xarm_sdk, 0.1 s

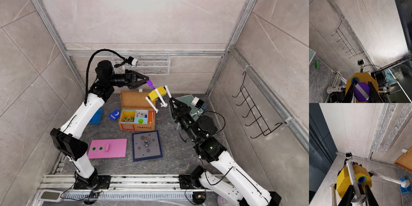R 253 -136 463, 86 48 17, 22 -5 -97, 18. L 346 -13 512, -2 -100 4, -49 4 87, 19. Camera -131 -48 905, 65 -1 -76, 0 -100 1
right.set_servo_cartesian([253.1, -136.1, 462.9, -80.0, -8.5, -62.4])
right.set_gripper_position(163)
left.set_servo_cartesian([345.7, -13.1, 511.8, 87.3, -29.3, 0.4])
left.set_gripper_position(167)

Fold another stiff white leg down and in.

right.set_servo_cartesian([254.1, -133.0, 457.8, -81.4, -8.9, -61.1])
right.set_gripper_position(135)
left.set_servo_cartesian([348.0, -13.4, 510.3, 87.3, -28.6, 0.9])
left.set_gripper_position(0)
